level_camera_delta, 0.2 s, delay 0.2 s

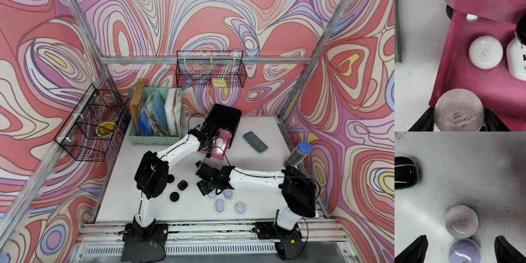R 44 815 332, -23 92 32, 81 0 59, 71. L 29 746 523, 4 87 50, 99 4 -15, 51. Camera 881, 0 77 64, 100 0 0

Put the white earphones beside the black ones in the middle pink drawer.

R500500500500500500502 L522499520505503495484
